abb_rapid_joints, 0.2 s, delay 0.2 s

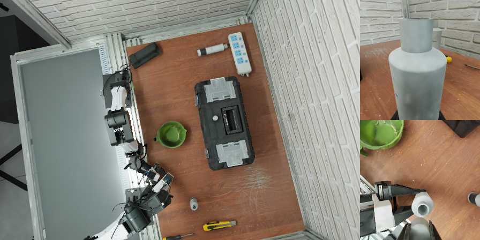R joints 29 51 60 -72 -7 -17, 162 -191 204, 32 33 -89, 73 -68 1, 20. L joints -84 135 57 78 -49 0, 176 -181 74, 82 -58 -1, -58 -82 0, 32. Camera 260 -65 1332, 1 13 -99, 99 -12 -1
T_ROB_R: MoveAbsJ [28.8,50.8,60.1,-72.2,-7.2,-16.9], vmax, fine, tool0;
T_ROB_R: g_MoveTo 20.2;
T_ROB_L: MoveAbsJ [-84.4,134.9,57.2,77.7,-48.6,0.3], vmax, fine, tool0;
T_ROB_L: g_MoveTo 31.7;

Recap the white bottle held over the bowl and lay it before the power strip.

T_ROB_R: MoveAbsJ [28.1,49.5,58.5,-71.9,-8.4,-17.8], vmax, fine, tool0;
T_ROB_R: g_MoveTo 0.0;
T_ROB_L: MoveAbsJ [-84.4,134.9,56.8,77.7,-48.5,0.2], vmax, fine, tool0;
T_ROB_L: g_MoveTo 0.0;
